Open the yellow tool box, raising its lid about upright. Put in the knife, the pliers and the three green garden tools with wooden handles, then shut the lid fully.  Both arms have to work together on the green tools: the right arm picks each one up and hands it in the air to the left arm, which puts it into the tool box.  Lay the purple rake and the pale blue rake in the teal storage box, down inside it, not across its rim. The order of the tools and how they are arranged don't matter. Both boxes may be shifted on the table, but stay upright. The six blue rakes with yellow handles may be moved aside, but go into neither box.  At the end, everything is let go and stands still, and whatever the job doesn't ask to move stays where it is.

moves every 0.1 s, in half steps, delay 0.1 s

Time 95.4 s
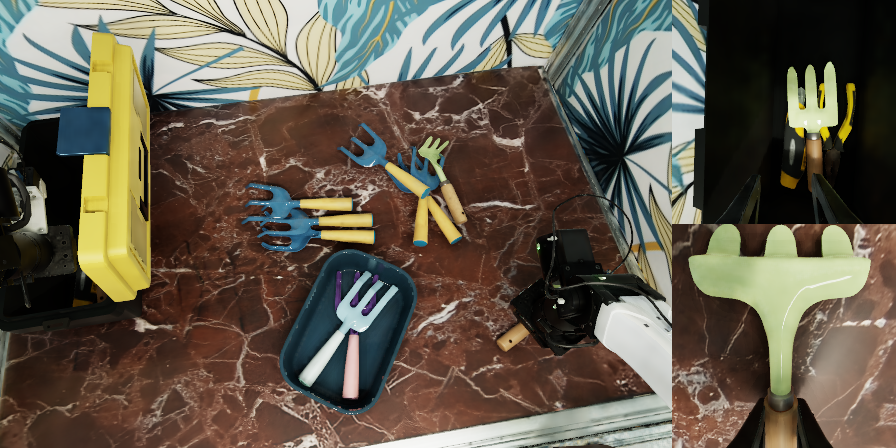C567 R580686282512599507556499417022 L389655307472589537595521521036

R500500500500500500478
R500492500506500499490
R500482502510500499490
R500456502522498501490
R500434502534498505490
R496418497531492510490 L502490500
R493416493522486515490 L506478501501502496500
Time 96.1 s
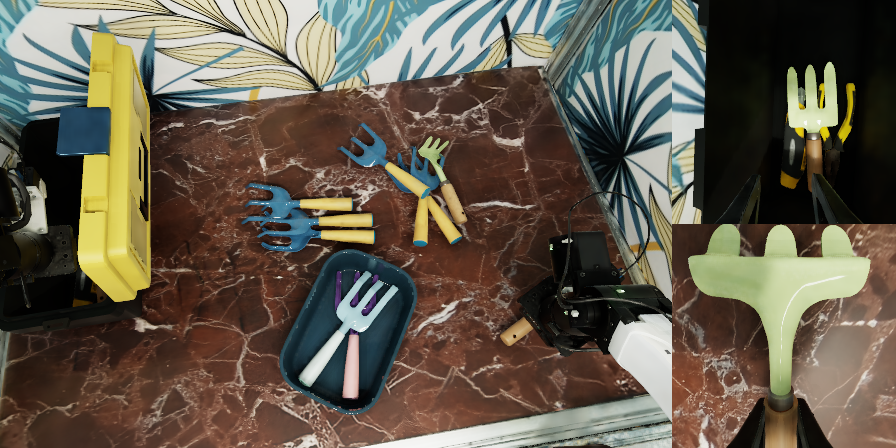C567 R580678284510598519556510418022 L389655307472589537595521522036

R489430490512482516490 L506470501
R459420502511472522490 L518428501510502487500
R432412509512466528490 L532390501515502480500
R413420512512464530490 L539374497519504477500
R405434513510466528490 L542374492520504475500
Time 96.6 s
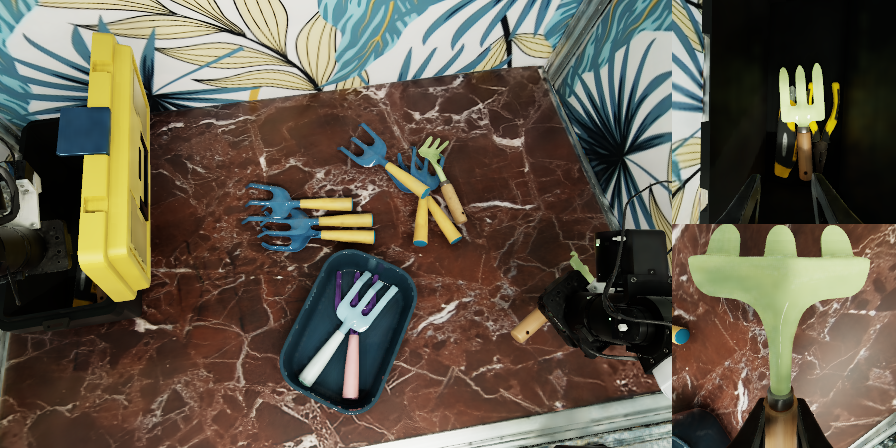C567 R576662285496596528562524426022 L392647306478590539597515521036

R406448509508470527490 L545394484514504474500
R428462506507480521490 L536430485507502479500
R430462512507482521490 L538436485507502477500
R425460516507482521490 L543432482507504477500
R412452520509480525490 L547412484512504473500
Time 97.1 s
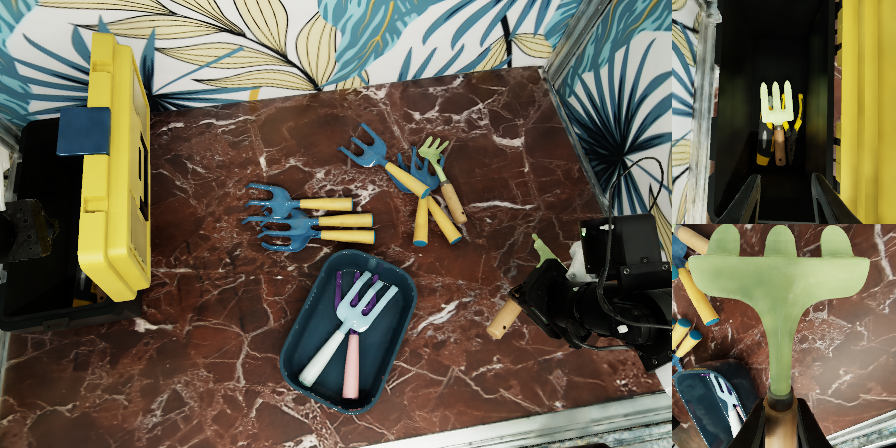C567 R562654286479593529570535438022 L399631305490588546598500520036

R431458518509486521490 L538420489513504480500
R429458518511486524490 L544424486513504478500
R425456520511484524490 L551430483510504475500
R410448526512480526490 L559418482512506471500
R426452526513484524490 L548430487511504477500
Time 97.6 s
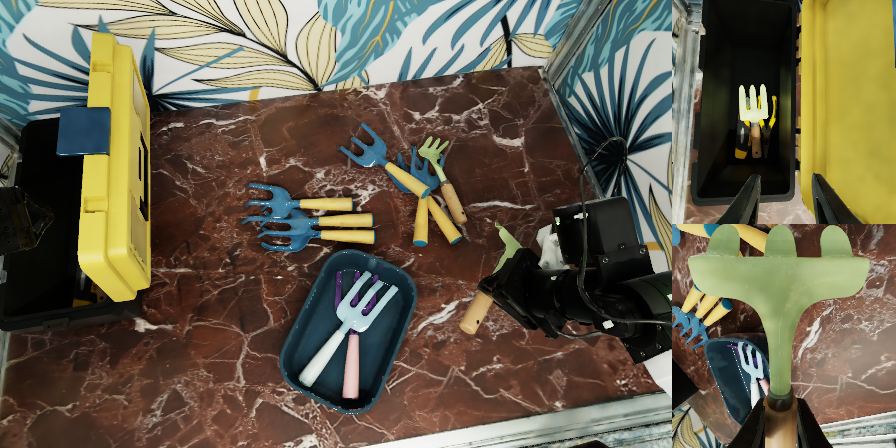C567 R549648288465590527573544447022 L406617304503585552597486518036

R425450528515484524490 L555444486508506475500
R421448527514482526490 L561452482504506472500
R407440529516478529490 L571444482506506469500
R421448527514482526490 L556452488506506475500
R422446525516482527490 L561462486504506472500
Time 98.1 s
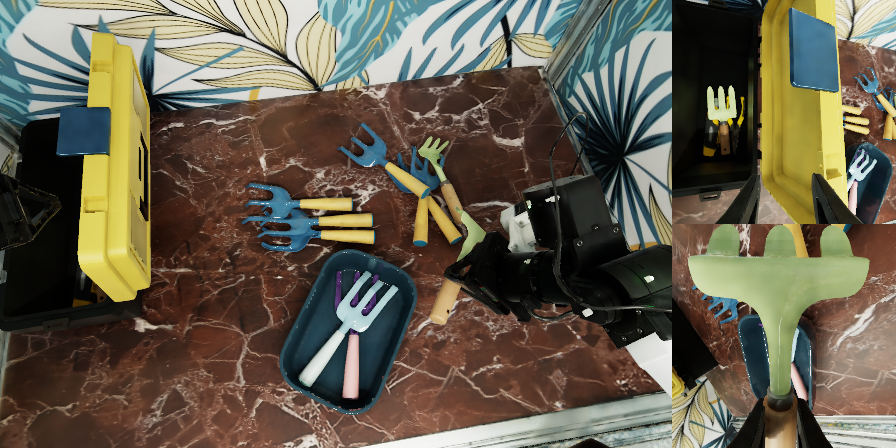C567 R535641291453584525573553457022 L416606301517581557594470515036

R418444525514482528490 L569464484502506470500
R403436527516478531490 L581462483503508466500
R420442525516482529490 L567462485504506472500
R420440523516482529490 L565456483506506471500
R416440522516480531490 L567454481506506471500
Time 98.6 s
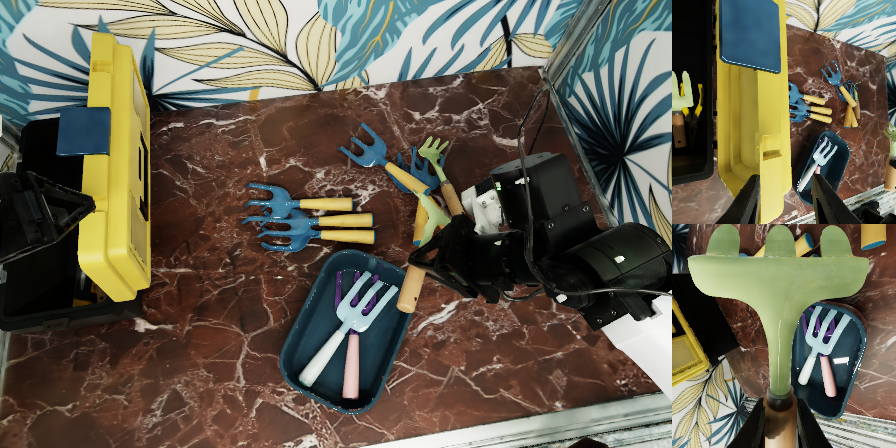C567 R523635294441578522570563467022 L429603299532578554588455512036

R402432524516476533490 L578454479507508467500
R418440521516480529490 L563462483506506473500
R418438521516480531490 L561474486502506472509
R416434520516480531490 L560484492500508470509
R402426522515476534490 L570490492499510467505
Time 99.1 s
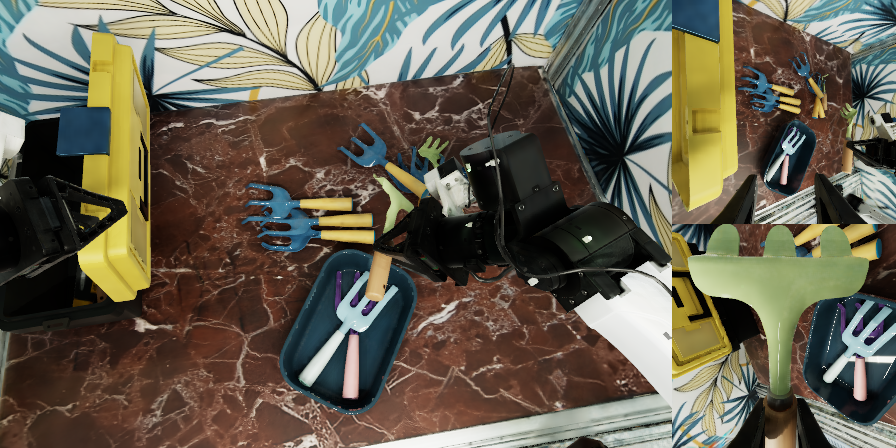C567 R510629297430570517566571476022 L441598295546572552580441510042

R419436517516478531490 L555488496502508474500
R419434515516478531490 L555484496502508474510
R415432512516478531490 L557484496502510472510
R403424517517474535490 L566492491499512467506
R419434513516478531490 L553490495502510474500
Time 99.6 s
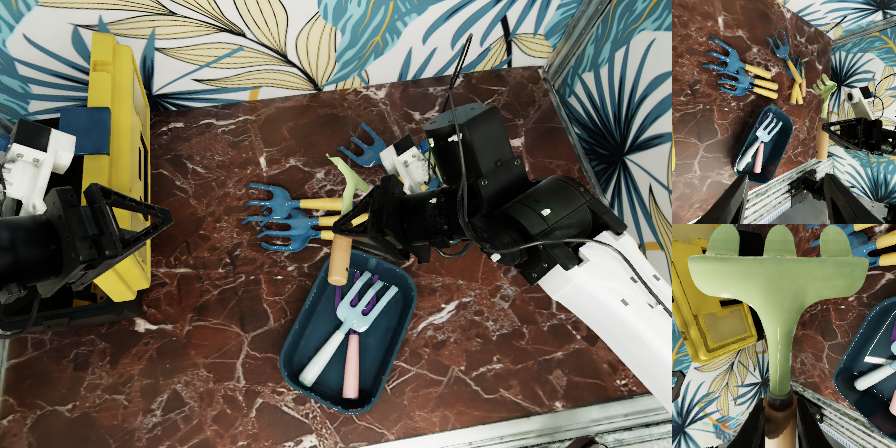C567 R495621300420559510558580487022 L453601292561566544569429512054

R422434511514478530490 L555490496502510472509
R418430511514476532490 L561486497502510470509
R408422511515474534490 L570490492501512466505
R416430506516476533490 L575494498501510468500
R433440503514478528490 L572496508504508472500
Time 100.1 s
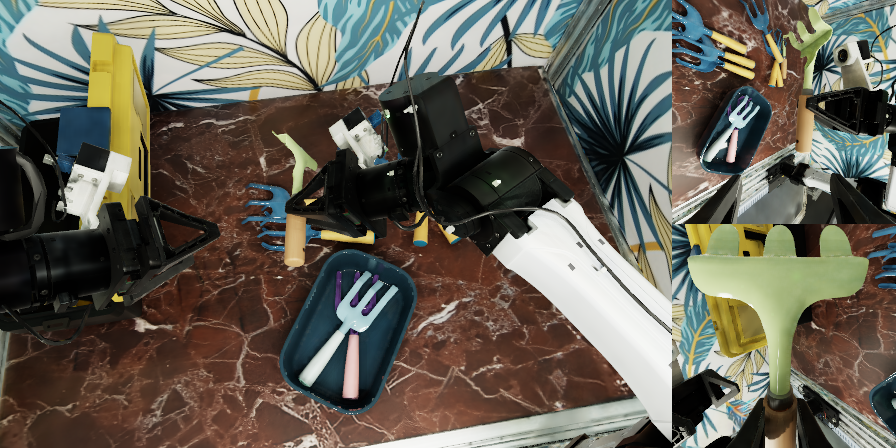C567 R482615304413550503550587495022 L463605289572559537559420514062

R452446499513484524490 L561492515507506479500
R466454497511488520490 L550488521510504483492
R477460495510490518490 L539486524512502488492
R479464493510492516490 L533488523511500492500
R480466495510492514490 L527490522511500493500
